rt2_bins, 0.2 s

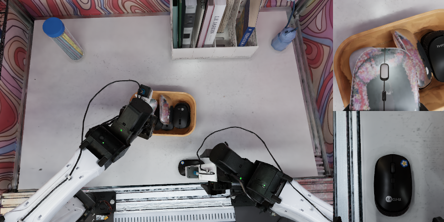R 96 -104 92, 2 46 -89, 100 -4 0, 84. L 279 84 145, 48 -23 -85, -40 -92 3, 56. Camera 131 17 834, 22 -1 -97, -4 -100 0

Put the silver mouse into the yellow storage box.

0 128 128 128 128 128 128 21 121 131 127 129 129 148 211
